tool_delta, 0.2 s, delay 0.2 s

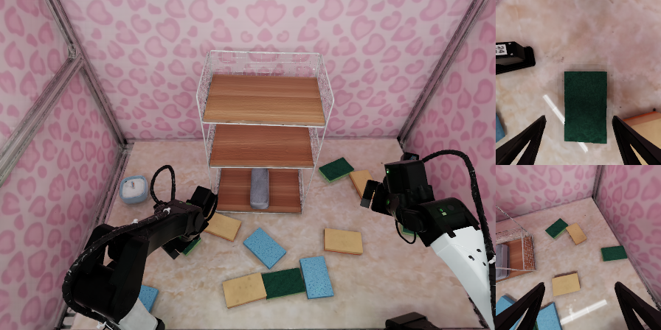R 356 630 411, 24 71 66, 94 0 -34, 94. L -214 838 404, -36 90 25, 61 2 80, 93. Camera 885, -1 77 64, 100 1 0

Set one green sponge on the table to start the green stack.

R500500500 L512514516495500499501
